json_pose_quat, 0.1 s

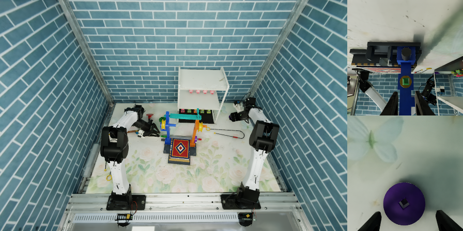R 555 -424 32, 48 10 -87, 20 -98 0, 73. L 366 150 105, -9 -72 -69, 100 -9 -4, 24. Camera -122 58 892, 63 -1 -78, -1 -100 0
{"right": {"position": [0.555, -0.424, 0.032], "rotation": [0.027, -0.963, -0.097, -0.250], "gripper": 0.073}, "left": {"position": [0.366, 0.150, 0.105], "rotation": [0.252, 0.673, 0.626, -0.303], "gripper": 0.024}}

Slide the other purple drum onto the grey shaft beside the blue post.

{"right": {"position": [0.565, -0.418, 0.023], "rotation": [0.027, -0.960, -0.102, -0.259]}, "left": {"rotation": [0.253, 0.672, 0.626, -0.303], "gripper": 0.025}}
